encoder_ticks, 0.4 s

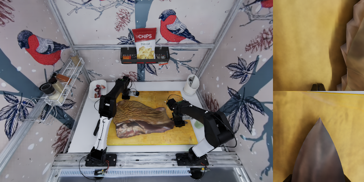R joints 20 93 56 -60 17 109, 241 -264 51, 0 -30 -95, -100 -5 2, 54. L joints -15 143 129 -67 8 78, 490 143 39, 10 -16 -98, -99 7 -11, 0. Camera -126 62 876, 65 0 -76, -1 -100 -1
2281,3104,2689,1371,2246,3287,54,1880,3670,3512,1283,2138,2938,0

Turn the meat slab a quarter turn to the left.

2270,3094,2692,1391,2252,3263,32,1868,3686,3530,1231,2165,2935,0
